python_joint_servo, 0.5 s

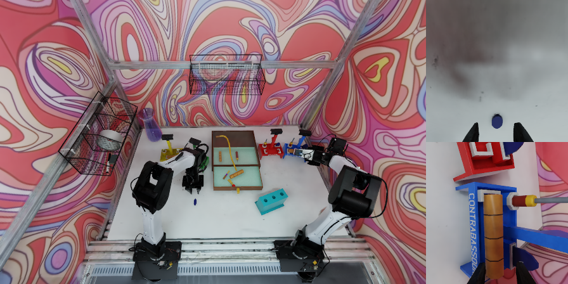R joints -27 104 67 -14 -30 -101, 444 -444 105, 73 19 -66, 69 -19 70, 28. L joints -27 110 75 -68 6 -25, 255 157 35, -26 0 -97, 2 -100 0, 29. Camera -122 58 885, 64 0 -77, -1 -100 -1
right.servo_j([-0.475, 1.815, 1.176, -0.240, -0.525, -1.764])
right.gripper.move(0.028)
left.servo_j([-0.465, 1.926, 1.306, -1.179, 0.105, -0.443])
left.gripper.move(0.029)

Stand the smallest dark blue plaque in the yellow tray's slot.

left.servo_j([-0.472, 1.915, 1.328, -1.267, 0.130, -0.418])
left.gripper.move(0.030)
